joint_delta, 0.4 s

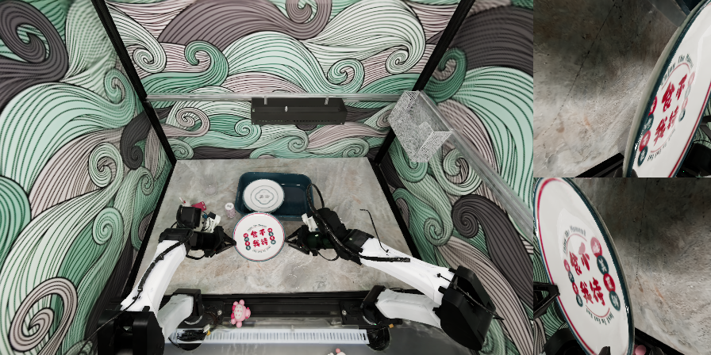R joints 42 69 40 -15 -25 69, 198 -29 145, 21 75 -63, -17 -60 -78, 25. L joints -1 59 38 -48 45 -30, 198 176 136, 22 -73 -65, 21 -61 76, 4. Camera -125 53 884, 65 0 -76, 0 -100 0

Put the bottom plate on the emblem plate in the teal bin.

R510535496544503511501 L500500500500500500496
